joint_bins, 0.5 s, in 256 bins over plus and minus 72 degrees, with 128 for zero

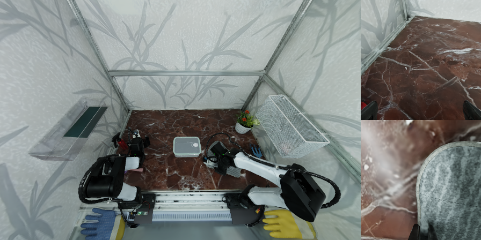R joints 34 80 38 -45 0 -35, 174 -188 21, 4 3 -100, 93 -37 3, 8. L joints 1 89 21 42 -21 -5, 369 366 79, 84 35 -42, 36 -93 -6, 95. Camera -51 59 801, 64 0 -77, 0 -100 0

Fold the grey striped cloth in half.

110 112 145 105 119 115 0 128 128 128 128 128 128 255
